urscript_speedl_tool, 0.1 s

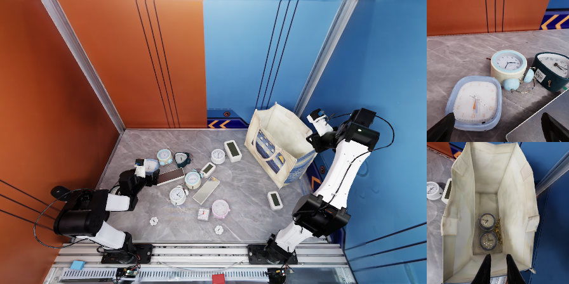R 397 541 476, -14 70 70, 91 -18 37, 19. L -341 819 495, 16 40 90, 99 -2 -16, 94. Camera 901, 0 76 65, 100 0 0

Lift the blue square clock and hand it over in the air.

speedl(in_tool([-0.123, -0.028, -0.081, 0.05, 0.00, -0.02]), a=5) # right
rq_move(201) # right
speedl(in_tool([0.000, 0.000, 0.000, 0.00, 0.00, 0.00]), a=5) # left
rq_move(0) # left
